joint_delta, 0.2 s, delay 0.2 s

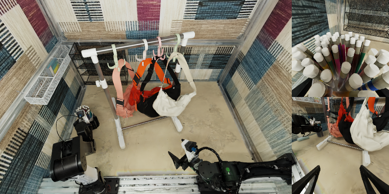R joints 91 28 15 -7 50 16, 133 -96 175, 77 59 -24, 61 -79 0, 92. L joints 18 87 16 57 -1 -1, 358 425 103, 91 32 -26, 33 -94 0, 85. Camera -110 55 881, 62 0 -78, -2 -100 -1

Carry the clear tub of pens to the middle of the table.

L500396532361500500494
